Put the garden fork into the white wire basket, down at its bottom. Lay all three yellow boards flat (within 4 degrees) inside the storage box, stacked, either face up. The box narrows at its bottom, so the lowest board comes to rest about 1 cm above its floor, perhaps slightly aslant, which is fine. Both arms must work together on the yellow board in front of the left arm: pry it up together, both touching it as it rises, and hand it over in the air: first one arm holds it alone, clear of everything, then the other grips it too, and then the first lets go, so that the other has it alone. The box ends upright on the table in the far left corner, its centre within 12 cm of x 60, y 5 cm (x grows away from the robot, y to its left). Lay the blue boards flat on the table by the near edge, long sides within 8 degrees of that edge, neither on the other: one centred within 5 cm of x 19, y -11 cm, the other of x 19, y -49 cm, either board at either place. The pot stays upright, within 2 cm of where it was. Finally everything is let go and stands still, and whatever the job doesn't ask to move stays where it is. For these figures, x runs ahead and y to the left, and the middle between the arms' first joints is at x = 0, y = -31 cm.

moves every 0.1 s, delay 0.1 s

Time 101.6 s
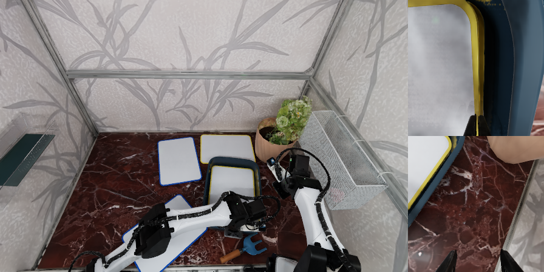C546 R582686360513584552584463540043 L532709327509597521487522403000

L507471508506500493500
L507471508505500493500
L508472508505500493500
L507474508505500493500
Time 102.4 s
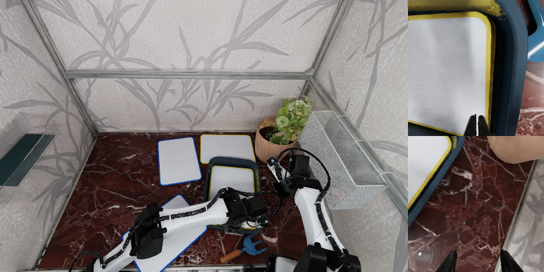C546 R582686360513584552584463540043 L533701328514596526488527404000

L501505501
L500506501
L500506500
L500506500
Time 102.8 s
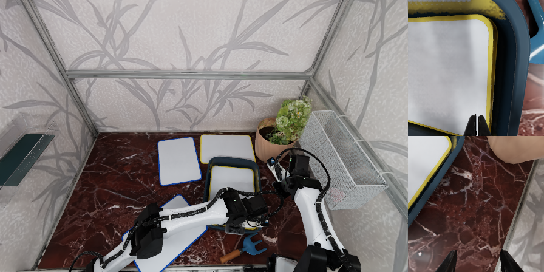C546 R582686360513584552584463540043 L534700329515595526489528405000

L499506500
L499506500
L499505499
L499505499
L499505499
L499505500
L499505499
L499505499
L499503499
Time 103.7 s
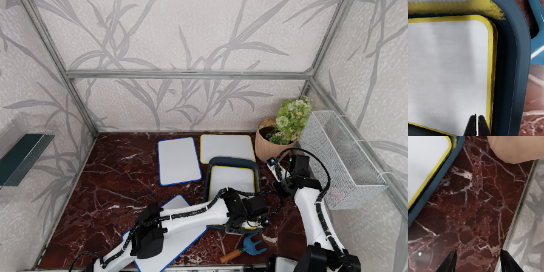C546 R582686360513584552584463540043 L533701329514596526488528405000

hold
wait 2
L498495498500500500514
L497490496500500500511
L495488494498500501521
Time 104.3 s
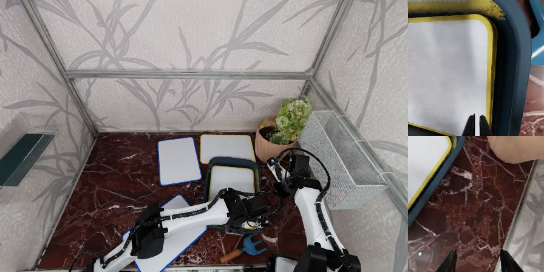C546 R582686360513584552584463540043 L533702329514596526488527405012

L494485491497500500512
L495485489496500500519
L496487488495500499513
L498486489495499498507
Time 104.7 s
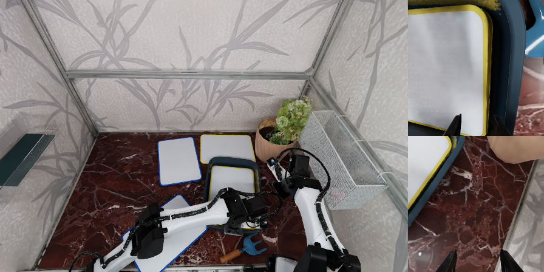C546 R582686360513584552584463540043 L531701328511596524487525404031

L498486488494499498513
L498486485492499497513
L497488484492499498508
L496489485493499499500
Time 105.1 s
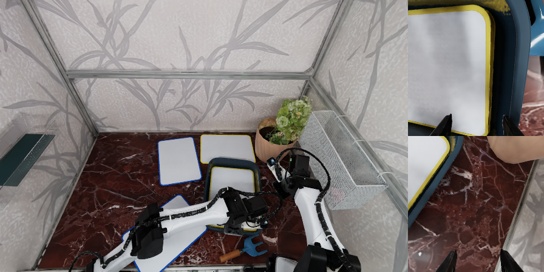C546 R582686360513584552584463540043 L532701327512597522487523404047

L495489487493499499500
L495489487494499499500
L496489488494499499500
L496489489495499499500
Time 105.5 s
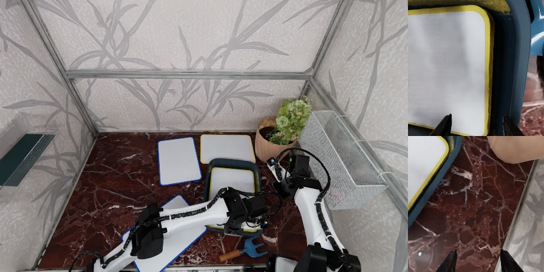C546 R582686360513584552584463540043 L532701326512597520488522403047

L496489490496499499500
L497489493497499499500
L499490496
L501492498
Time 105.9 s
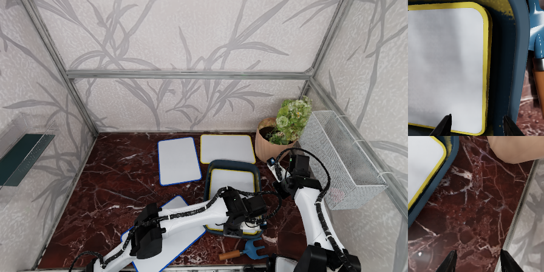C546 R582686360513584552584463540043 L530700323511598515489516402047

L503495502502500498500
L504496505503500497500
L504497508504500497500
L504498508504500498500
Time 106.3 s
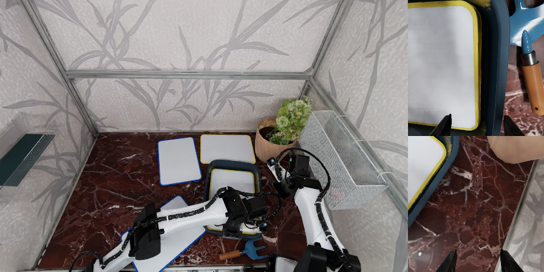C546 R582686360513584552584463540043 L530698321512598514488515402047

L502502507
L500505505
L500505503
L499505502
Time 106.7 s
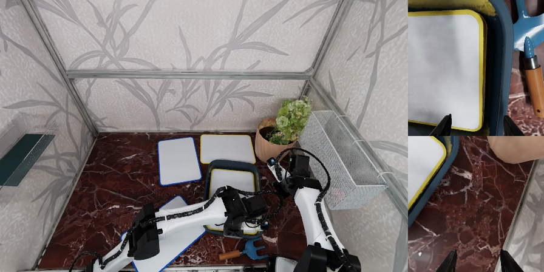C546 R582686360513584552584463540043 L531697322514598516489517402047

L499505501
L499505500
L499505499
L499504499
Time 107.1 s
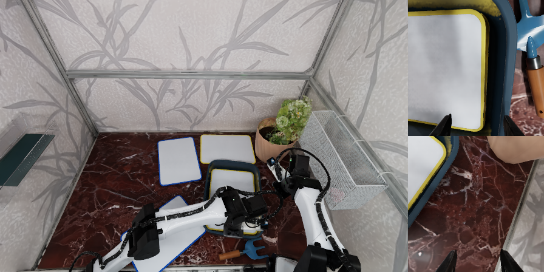C546 R582686360513584552584463540043 L531697323513598516489518402047

L499504500
L499503500
L500503500
L500503499
L500502496
L499501493
L499501495
L499499493499499500500
L500496491
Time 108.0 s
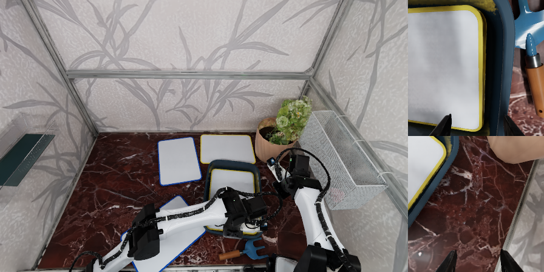C546 R582686360513584552584463540043 L530698322512598516488518402047

L500496492
L500494490
L500492490500497498500
L499491492500497498500
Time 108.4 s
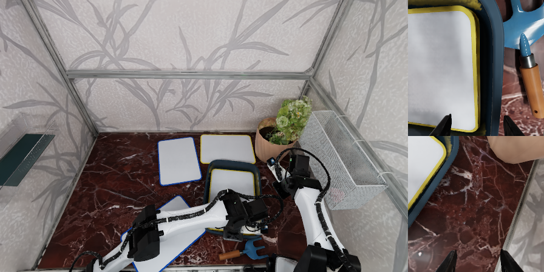C546 R582686360513584552584463540043 L530699320511598515487517402047

L499490494500497498500
L501487498500497497500
L501486499501497497500
L501486499501498497500
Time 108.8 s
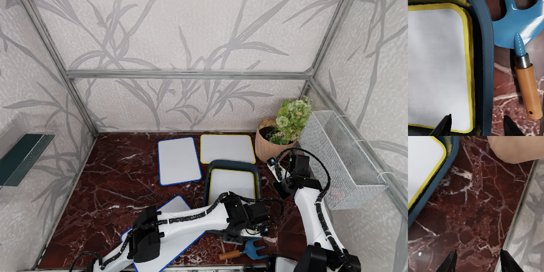C546 R582686360513584552584463540043 L530700318510598515487516402047

L501486499501498497500
L501487499500498497500
L501487499500499497500
L501490500
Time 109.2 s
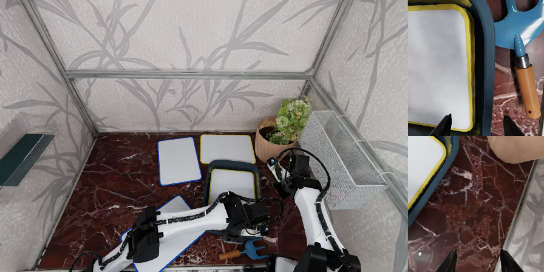C546 R582686360513584552584463540043 L530698318511598516489517402047

L501494500
L501498500
hold
hold
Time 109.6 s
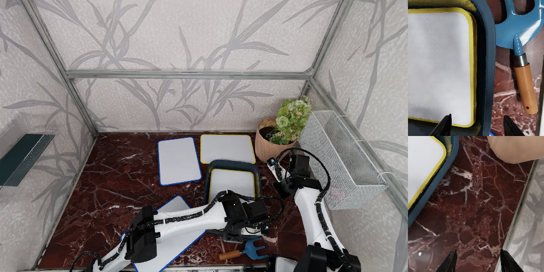C546 R582686360513584552584463540043 L530696318512598516489517402047

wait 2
L501511500
L501521500
L501531500
L500536500
L503533500
L505530501
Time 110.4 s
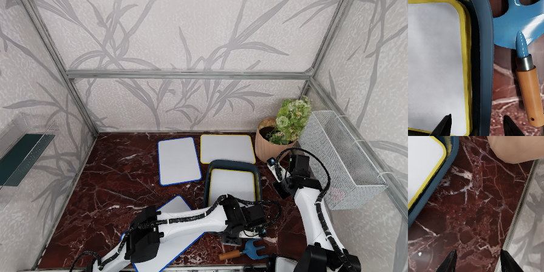C546 R582686360513584552584463540043 L529706318510598515489517402047

L505520501501501498481
L504514501501501498481
L502510500501501499489
L500509500
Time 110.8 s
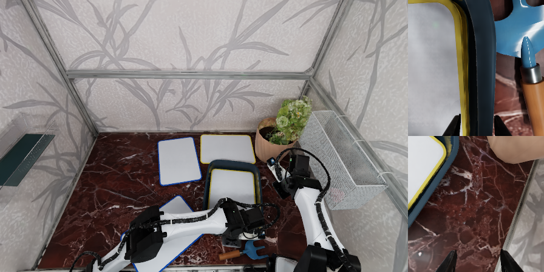C546 R582686360513584552584463540043 L530709318513598516489518402029

L499507499
L499507499
L498506499500501501484
L499504499500501501484
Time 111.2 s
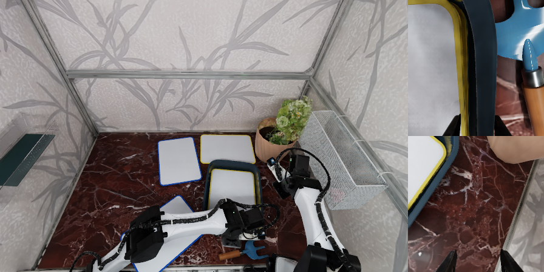C546 R582686360513584552584463540043 L530710318513598516489518402026

L499502499500501501491
hold
hold
hold
L500501500500500500486
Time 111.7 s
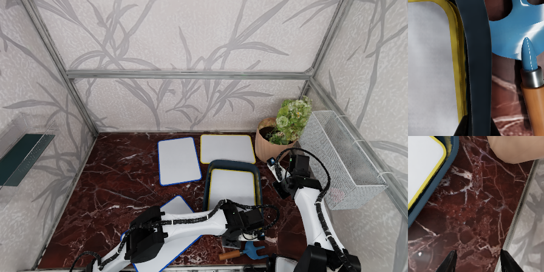C546 R582686360513584552584463540043 L530710318513598516489517402014

L500501500500500500486
L500501501500500500494
L500501501500499500494
L500501501500499500494
L500499501
L500498501
L500490502504499500494
L499482502506499500494
L499474502509499499494
L500466503512499499494
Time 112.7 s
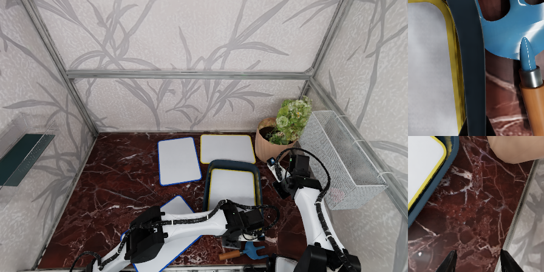C546 R582686360513584552584463540043 L530710317513598516488518402007

L501467504511499498494
L501468507510499497494
L502470510509499496494
L503470512509499496494
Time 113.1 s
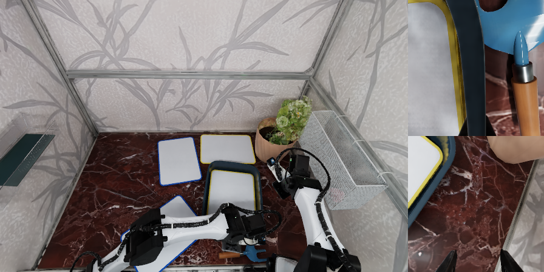C546 R582686360513584552584463540043 L529710315510598518487519403007

L503470512509499496494
L503470512509499496494
L503472512508498495494
L506476512508498495494
